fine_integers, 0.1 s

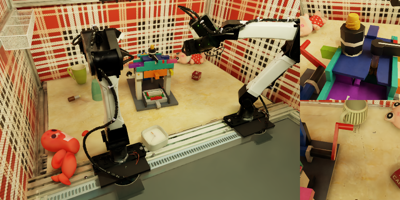R 278 -145 275, 86 -1 -50, 2 -100 5, 66. L 344 140 263, 12 -97 -22, -99 -12 -1, 50. Camera -517 394 640, 75 -32 -58, -39 -92 0
27835,-14546,27542,26921,646,15440,6565,34412,14010,26255,14662,-13072,11846,5036

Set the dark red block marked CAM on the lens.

28526,-16712,25996,27426,1934,16279,6586,34429,14005,26271,14661,-13072,11846,4994
